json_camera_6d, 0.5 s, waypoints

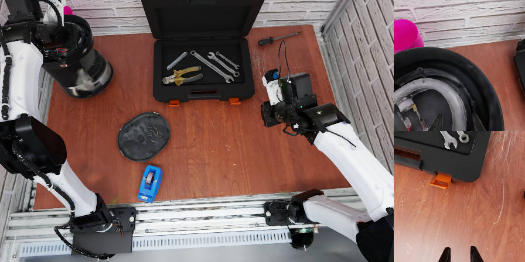R 217 -71 767, -19 -20 96, 95 -29 12, 18. L -377 -295 752, 5 -40 91, 100 7 -2, 26. Camera 856, 1 -35 -94
{"right": {"position": [0.217, -0.071, 0.767], "rotation": [-0.257, -0.935, -0.243, 0.948, -0.293, 0.124], "gripper": 0.018}, "left": {"position": [-0.377, -0.295, 0.752], "rotation": [0.054, -0.912, -0.407, 0.997, 0.068, -0.021], "gripper": 0.026}}

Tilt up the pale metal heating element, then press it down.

{"right": {"position": [0.217, -0.071, 0.767], "rotation": [-0.258, -0.935, -0.243, 0.948, -0.293, 0.124], "gripper": 0.019}, "left": {"position": [-0.377, -0.296, 0.750], "rotation": [0.050, -0.909, -0.414, 0.998, 0.066, -0.024], "gripper": 0.011}}
